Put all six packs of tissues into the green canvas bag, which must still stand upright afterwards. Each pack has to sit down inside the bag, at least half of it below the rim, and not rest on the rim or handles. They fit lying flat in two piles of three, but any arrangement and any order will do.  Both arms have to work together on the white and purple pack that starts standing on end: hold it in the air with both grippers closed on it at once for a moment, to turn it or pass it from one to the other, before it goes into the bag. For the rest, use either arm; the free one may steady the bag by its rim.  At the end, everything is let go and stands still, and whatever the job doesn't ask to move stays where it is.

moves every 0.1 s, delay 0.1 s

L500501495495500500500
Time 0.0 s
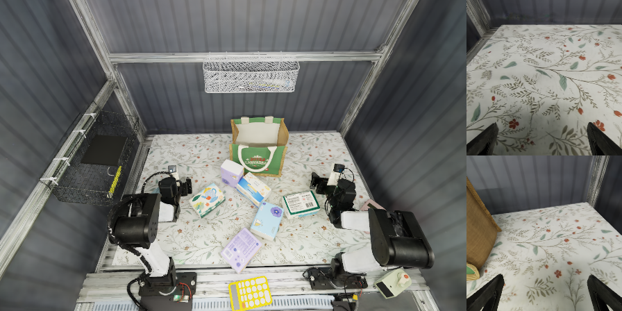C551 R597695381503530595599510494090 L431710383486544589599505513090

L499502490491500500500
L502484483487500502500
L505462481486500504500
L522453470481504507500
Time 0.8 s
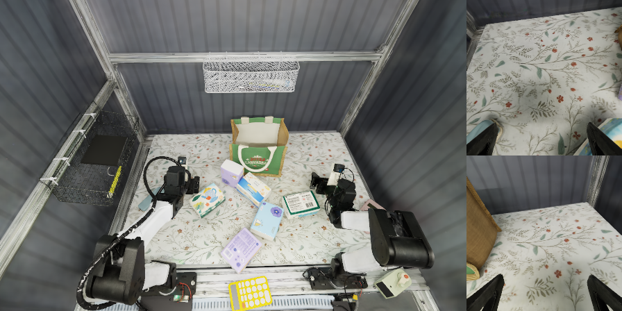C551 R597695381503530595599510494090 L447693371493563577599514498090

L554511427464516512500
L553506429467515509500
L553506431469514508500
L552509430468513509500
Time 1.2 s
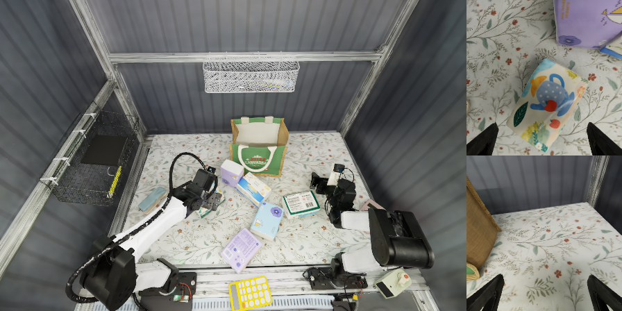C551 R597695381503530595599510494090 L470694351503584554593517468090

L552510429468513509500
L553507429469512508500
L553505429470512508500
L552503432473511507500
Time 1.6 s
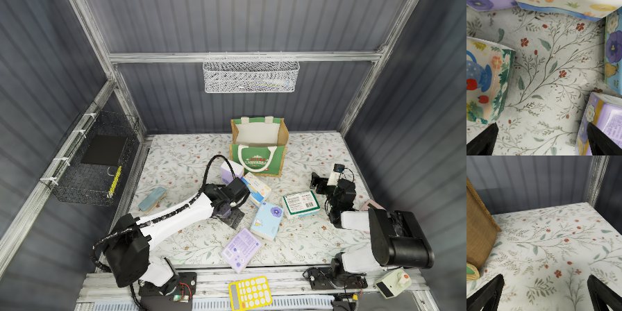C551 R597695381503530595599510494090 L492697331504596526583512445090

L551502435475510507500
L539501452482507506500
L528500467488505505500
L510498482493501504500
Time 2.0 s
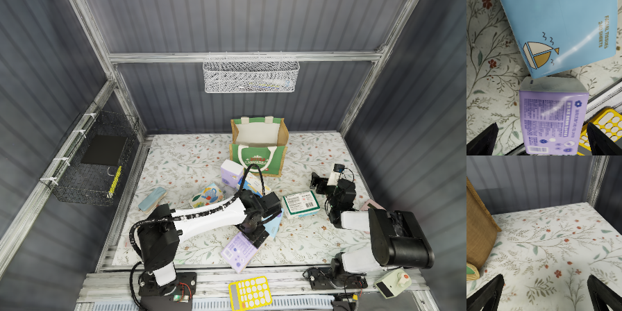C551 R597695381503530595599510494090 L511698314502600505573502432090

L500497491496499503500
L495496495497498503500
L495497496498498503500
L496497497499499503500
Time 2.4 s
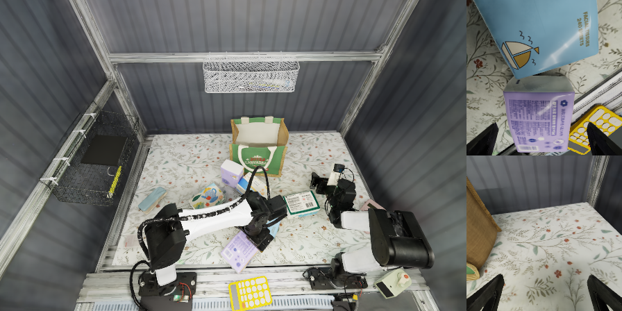C551 R597695381503530595599510494090 L513699312501600502572501431090

L496497498499499502500
L497497498
L498499498
hold
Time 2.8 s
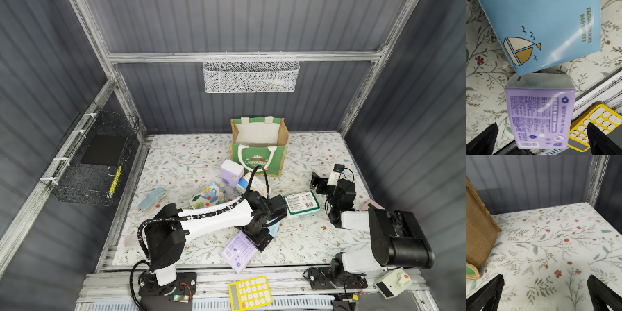C551 R597695381503530595599510494090 L512698312499600502573502432090

hold
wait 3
L503504502
L506508504501500498500
L506518505
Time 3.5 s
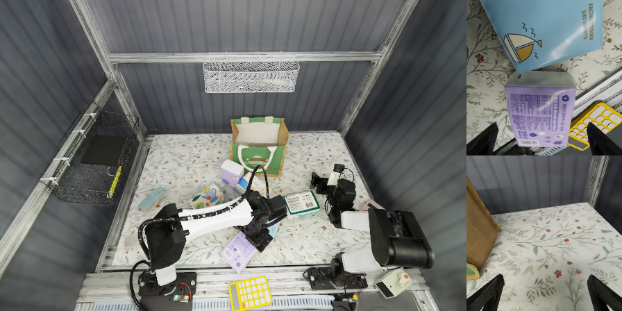C551 R597695381503530595599510494090 L512698311498600501573502432090

L506525506501500497500
L501530505
L499531504
L500528503
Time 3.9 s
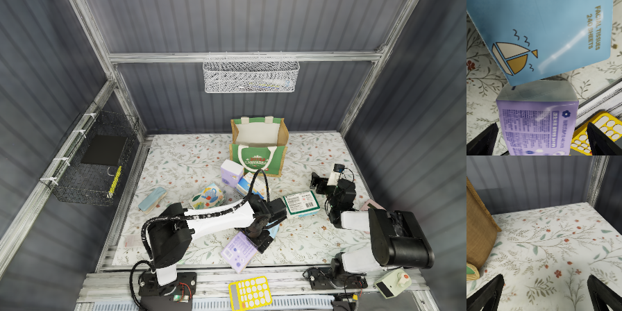C551 R597695381503530595599510494090 L513704312499600501573501432090

L500526504
L499526504
L498528504500500500500
L497526502
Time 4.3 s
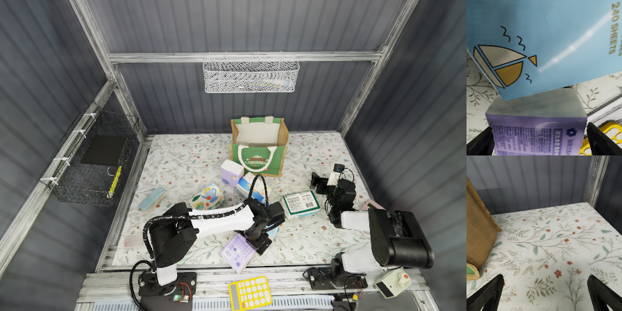C551 R597695381503530595599510494090 L513709312500600502573502432090

L496527501
L496526500498500501500
L496526500
L497519499497500502500
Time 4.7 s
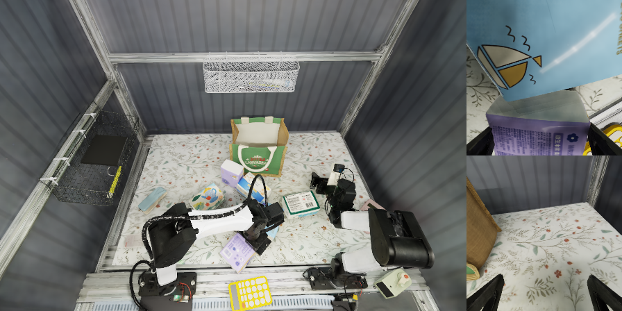C551 R597695381503530595599510494090 L512710312500600504573503432090

L498512498497500502500
L498512498497500501500
L498512498497500501500
L498513498497500501500
L498513498497500501500
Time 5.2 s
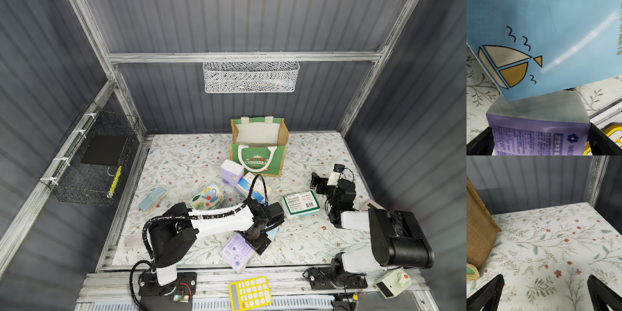C551 R597695381503530595599510494090 L512710313499600504573503432090

L498513498497500501500
L498513498497500501500
L498513498497500501500
L498513498497500501500
L495509497496500502500
L493506496496500503500
L493498496496500503500
L493490496496500503500
L496488498497500502500
L498488501498500500500
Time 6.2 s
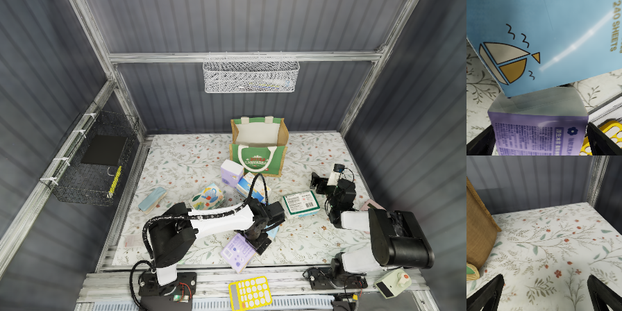C551 R597695381503530595599510494090 L512708312499600502573502432090

L498492502
L497496502
L497497502
L497498503
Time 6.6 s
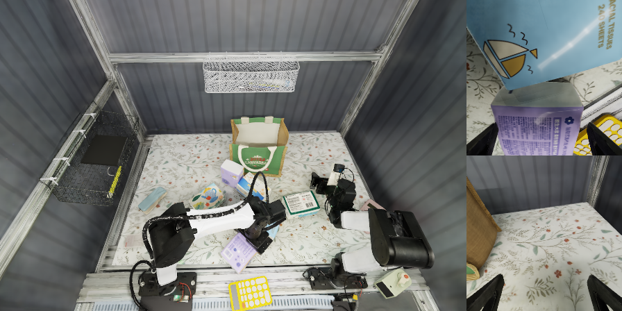C551 R597695381503530595599510494090 L513706312499600501573502432090

L498498503
L498498504
L498498503
L499498502
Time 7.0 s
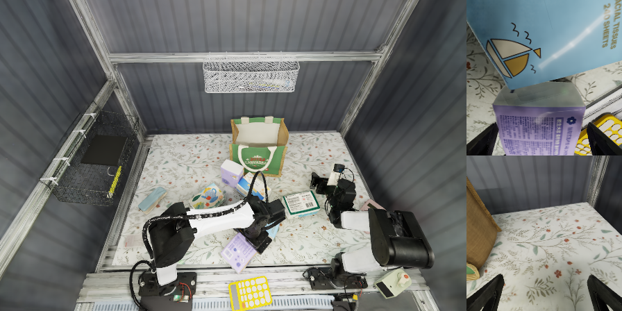C551 R597695381503530595599510494090 L512706312498600501574502432090

L500498501
hold
hold
hold
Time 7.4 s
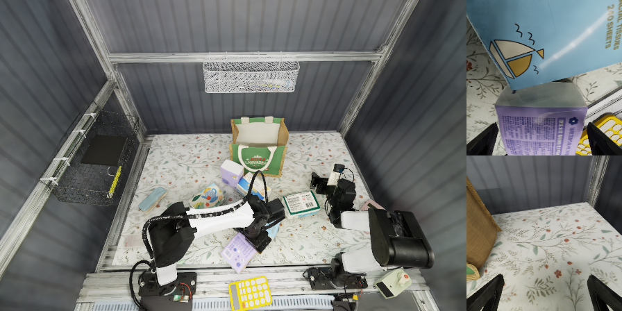C551 R597695381503530595599510494090 L512706312498600500573502432090

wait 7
L501500501501500499500
L503502502502500498500
L503509502
L502515502
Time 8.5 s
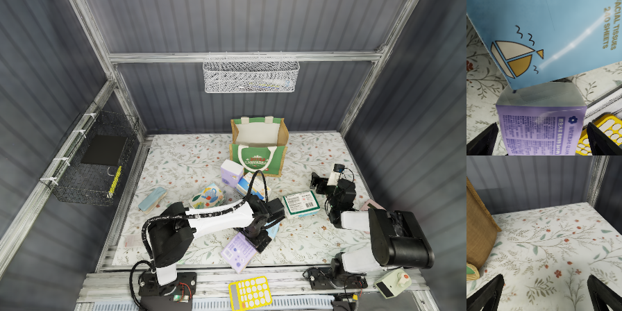C551 R597695381503530595599510494090 L512706313499600501573501432090

L500521501
L498526500
L497528500
L497530500
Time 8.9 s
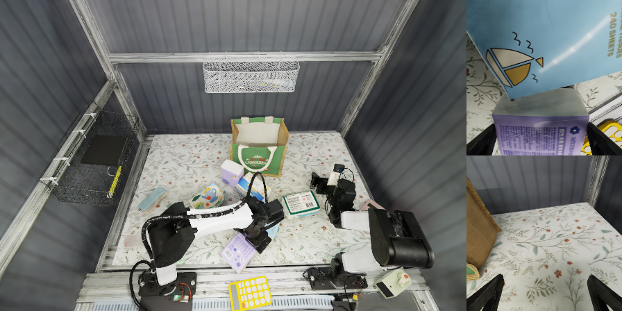C551 R597695381503530595599510494090 L513708313501600502573501432090

L496528499
L495527498498500503500
L494523497498500504500
L493520496498500504500
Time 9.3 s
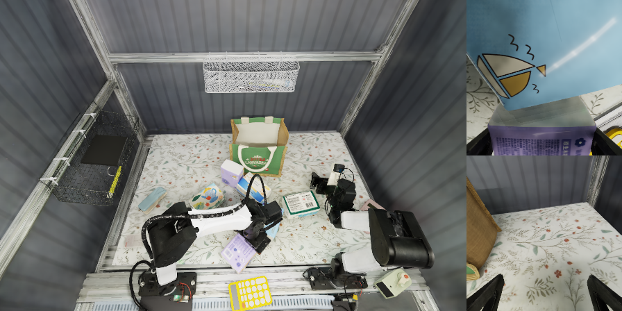C551 R597695381503530595599510494090 L513711314502600503573500432091

L494513496498500505500
L494506495498500505500
L494505495498500505500
L495506496498500504500
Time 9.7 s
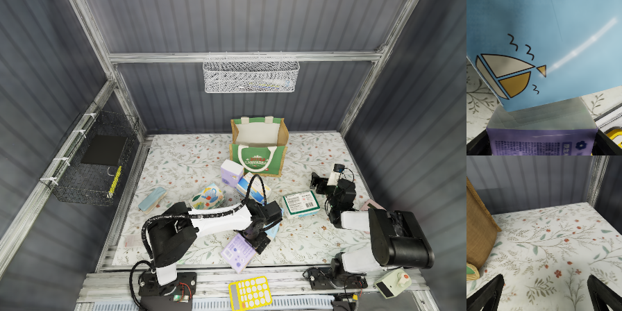C551 R597695381503530595599510494090 L512711313502600503573500432091

L497507496498500503500
L498507496498500503500
L497507497498500503500
L497507497499500503500
L498507498
L499507498
L498506499
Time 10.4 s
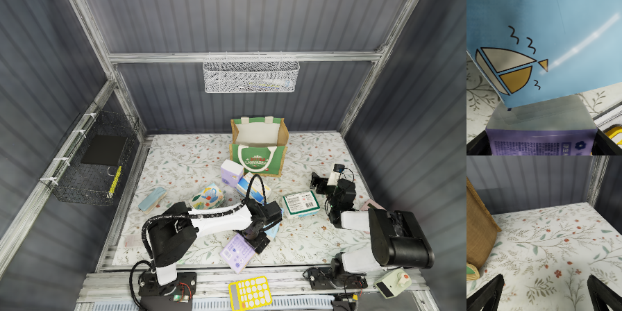C551 R597695381503530595599510494090 L512711313501600502573501432091

L498506498
L498505498
L498504499
L498504499
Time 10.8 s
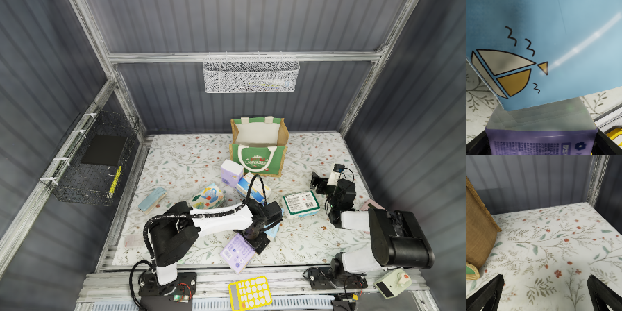C551 R597695381503530595599510494090 L512712313500600502573501432091

L498503499
L498502499
L498502499
L498501499
L498501499
L498501499
L499501499
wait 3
R486507496493493505494 L499501499499500500460
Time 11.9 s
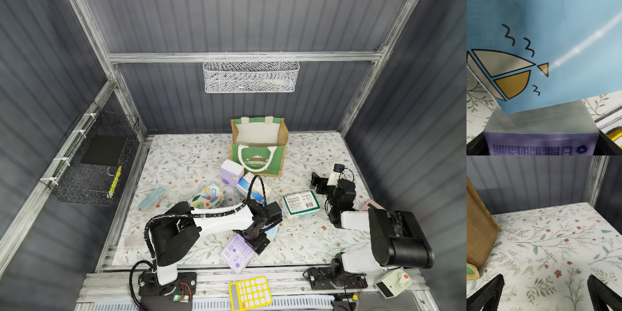C551 R597695381503530595599510494090 L512713313500600501573501432091

R472514493486486509494 L499500499499500500460
R448500490478474518500 L499500499500500500460
R429481491475465525500 L499500500500500501460
R415458489471460532500 L494494496498500503460
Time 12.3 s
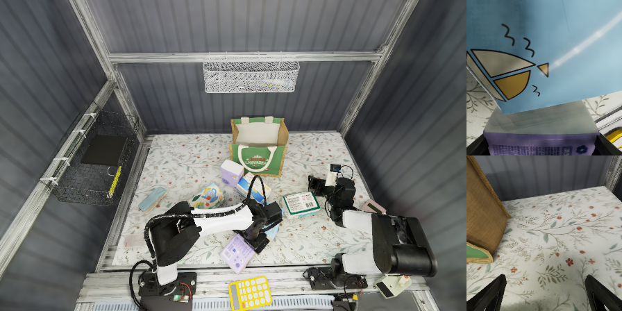C551 R590697380488541590598518505085 L512713313500600501573501432086

R408455481465459535500 L490488491495499504490
R408456470457460536500 L486470484487495504490
R411456463451462536500 L484453479480490503490
R417457459447465532500 L488439486476473497490
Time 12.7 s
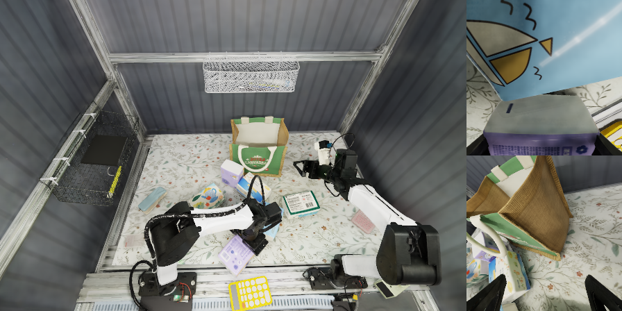C551 R562673382438549561577553536085 L508709309494599492575499434086

R421454456445467528500 L492432498476457491490
R428457452450468518500 L495436515483445486490
R434460451456469509500 L498438527491440483490
R445473449471467496500 L503442537498439481490
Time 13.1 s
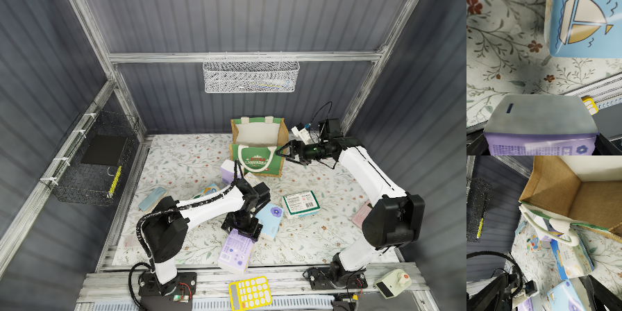C551 R541659378417552521556577531085 L505698312506596474595487471086

R453484450484465487500 L506446545502438480490
R467494457494471486500 L506449555505438479490
R479501467500477488500 L506451562507438478490
R493504477499487492500 L506448571510438475490
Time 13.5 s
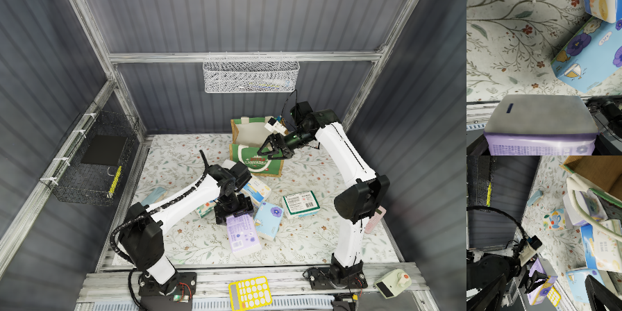C551 R524651370420559489551576540085 L503686326530594487591475532086

R498502488499494496500 L506444578514439473490
R500502492497497498500 L507440582518445472490
R499502494497498499500 L507436584522451473490
R499501494498498499500 L507443566521466479490
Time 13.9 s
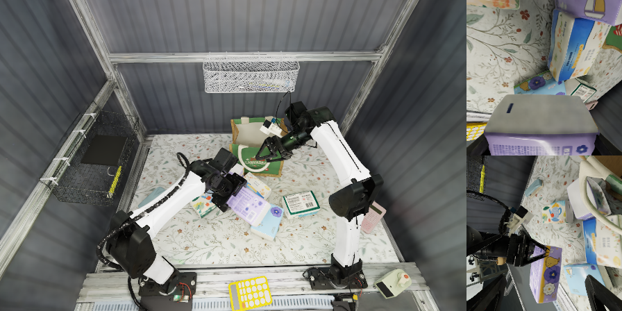C551 R523651367423563485551574544085 L502678347544588517554459574086

R499501495 L507449548519479484490
R499501495 L506456531516489488490
R498501494 L506459522514494491490
R498501495 L505461518513496492490
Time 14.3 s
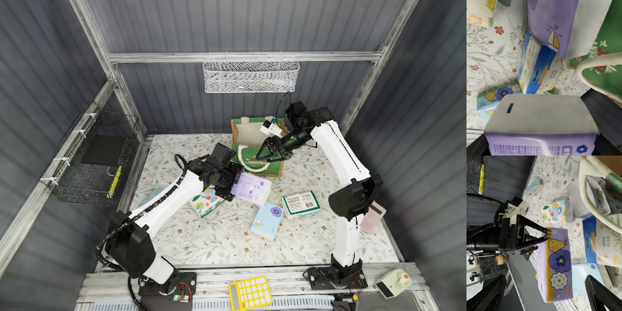C551 R523651367424563485552573544085 L503674357546583533534450580086

R498501496 L505462516513497492490
R499501498 L505462516513498492490
L506462515513499492490
L505464513512499493490
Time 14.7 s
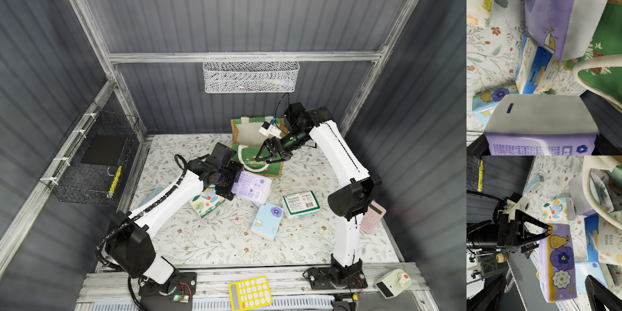C551 R523652366424563483551574544085 L503673359546582535532448579086

L503471509509499494490
L500482505506500496490
L499494502
hold
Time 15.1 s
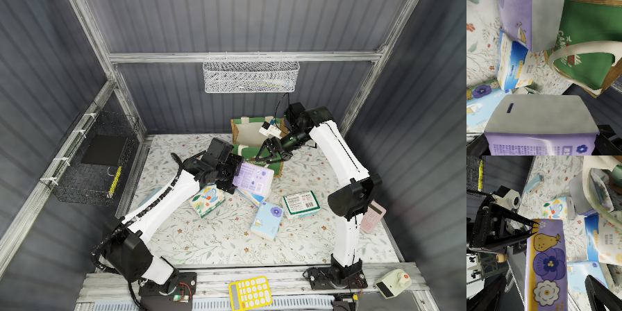C551 R523652366424563483551574544085 L504664362550574544527438574086

L501504499
L501505498
L501504499
L500505499
L500504499
L500504499
L500504499
L500504499
L500504499
L500504499
L500504499
L500504499
L500504499
L500504499
R495502503501501501500 L500504499
R489505506503502502500 L500504499
R480513502502502502500 L500503500
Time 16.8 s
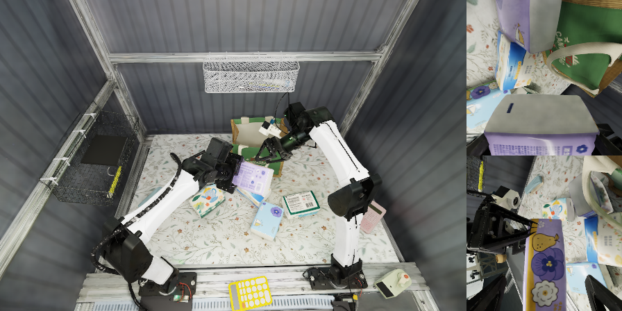C551 R522652367424563483551573545085 L504664362550574544527438574086

R474517495
R477509490502501501500
R484501490503501501500
R494493495504502501500
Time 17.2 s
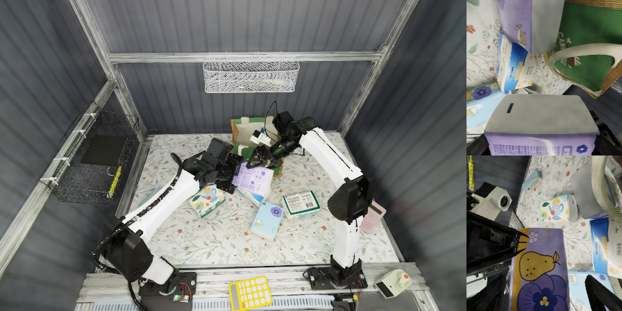C551 R514661364425562480551575542085 L504665362550575544527439574086

R501493496503502500500
R503492497
R504492497
R504493496502501499460
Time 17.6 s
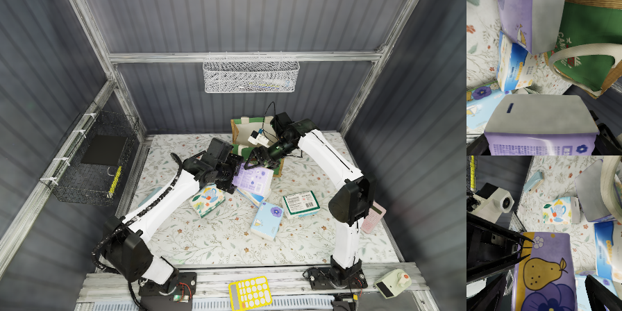C551 R513661364424562481550575543085 L504665362550575543528439574086

R504492496502501499460
R504493496502501499460
R503492496502501500460
R503493497501501500460
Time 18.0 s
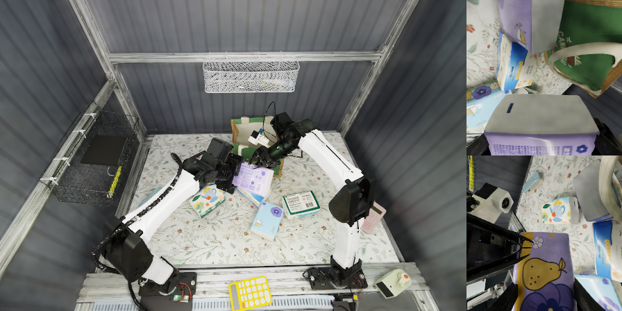C551 R513661364424563481551575543047 L504665362551575543528439574086

R501494498501500501460
R500494498501499501460 L498500500
R500495498 L497501500
R500495498 L497501500
R500495498 L497501500
R499495498 L497501500
R499496498 L497501500
R499495498 L497501500
R499496499 L497501500
R499496499 L497501500
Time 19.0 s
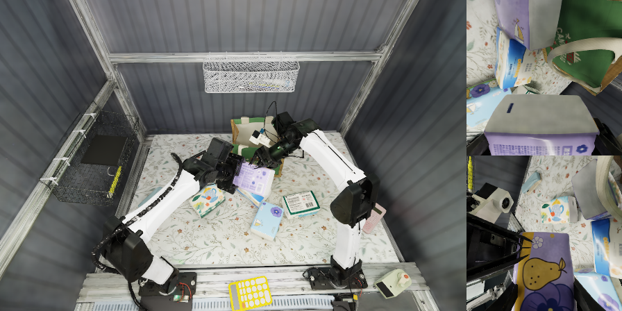C551 R514661363425564483553574542047 L505664362552574543528438573086

R499497499 L497502500
R499498499 L497503500
R499498499 L497503500
R499498499 L497503500
R499498499 L497503500
R499498499 L497503500
R499498499 L497503500
R499498499 L498503500
R499498499 L498503500
L498503500499499501514
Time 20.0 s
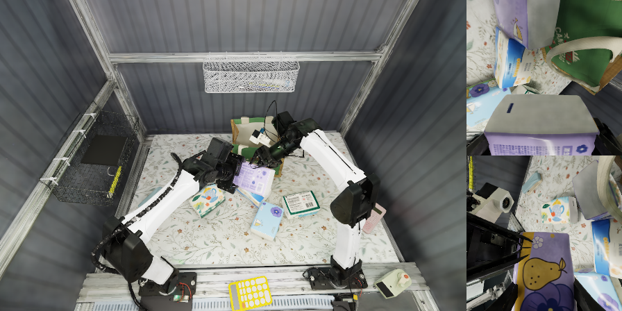C551 R514660363425563483552574543047 L505663362552574543528438573086

L498503500499499501505
L498503500
L499503500
L499503500
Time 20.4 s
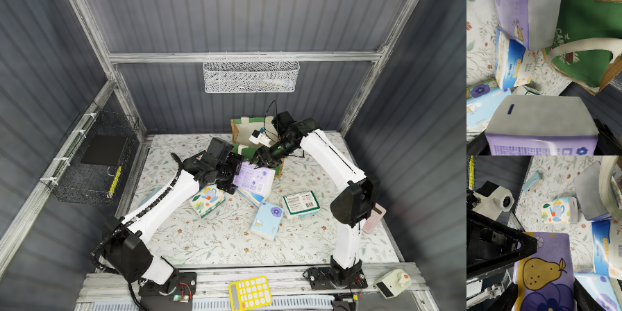C551 R514660363425563482551573545047 L505664362551574543528438573090

L499503500
L494500494498500502500
L490498487496501503500
L480486478495501503500
L471474470495502503500
R503502505501503499490 L464463466497503504500
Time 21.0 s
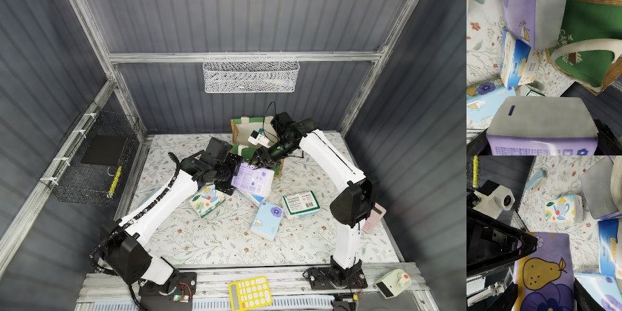C551 R511658360423560478547576544047 L501661358549577541528441576090

R507507509502504496490 L460456463500505504500
R518511520504509490490 L470467453504520514500
R528516531505514483490 L480482442508534525500
R537502553513521484490 L505510441510546532500
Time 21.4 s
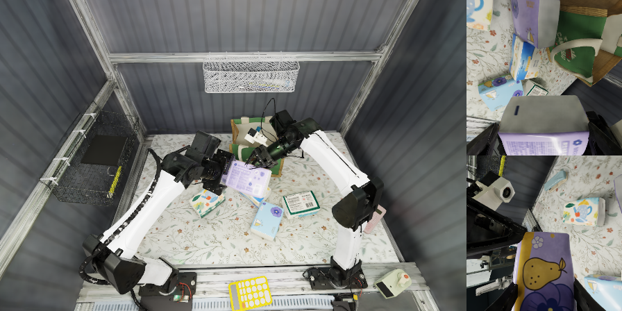C551 R510651358419555478541579546047 L493652352545579541537442572090

R536478563521522491490 L534531449511555532500
R525461570529519501490 L555547462511559529500
R518452577534516507490 L562560473511558528500
R512459593543521501490 L565565478511556526500
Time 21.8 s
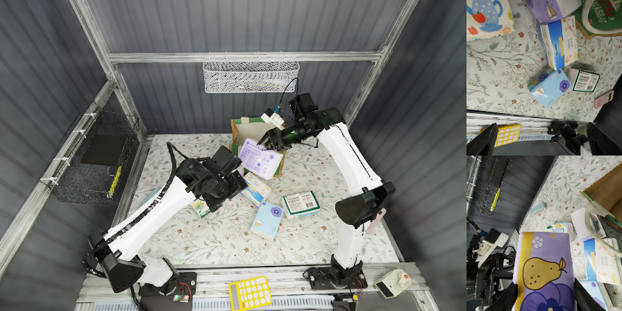C551 R520638373417556506550568554047 L499663334528592526584463539090

R509467607550527493490 L568562481512556522500
R506488610547534484490 L569558482512553517500
R504500608543538480490 L569558482511551514500
R499514587530531482490 L557545483507539508500
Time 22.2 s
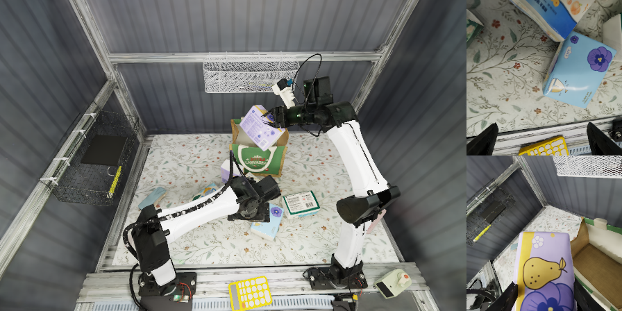C551 R523622393422545544562540568047 L514687326508598521599495487090

R496524568520524485490 L546533485503528503500
R500525551511517489490 L534512491501517497500
R502522541508513492490 L527500494500510493500
R502522535505511494490 L525494496500507491500
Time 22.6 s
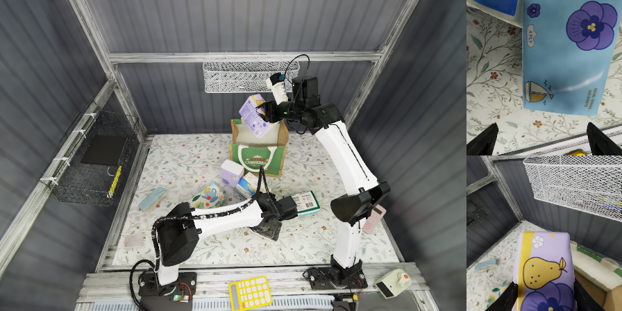C551 R521622404435542563574521563047 L521700322499597523592509463090

R501521532504510495490 L524493496499506491500
R500522531503509495490 L524494496499505491500
R500523530503508496490 L524494495498505491500
R500521527502507496490 L522495494498504491500
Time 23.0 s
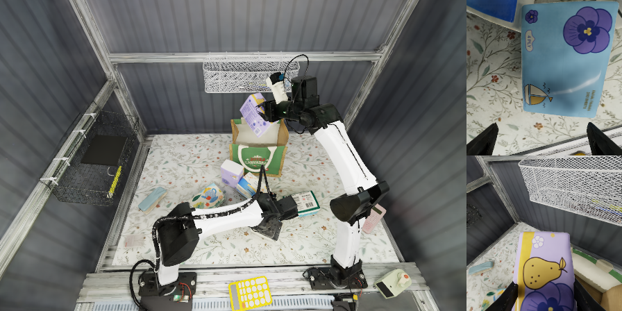C551 R521623408437542566577518561047 L523699323502597524592508461090

R501514519502506497490 L516498493497503494500
R502505512503505498490 L509500495497502496500
R503497505503503499490 L504501497
R502496501
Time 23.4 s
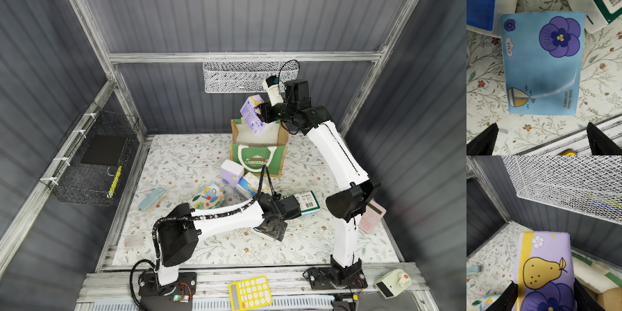C551 R521628413442543569580516558047 L527698321508597522591502458090

R502496499
R501498498 L498501501
R501498497 L498501501
R501498497 L498501501
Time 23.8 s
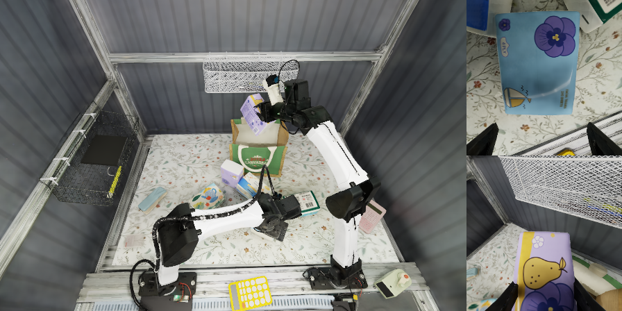C551 R521628413443542570581514557047 L528698321509597521591501458090

R500498497 L498501501
R501498497 L498501501
R501499497 L498501500
R501499497
R501498498 L498501500
R501496498 L498501500
R501495498
R501495498
R501495498
R501495498
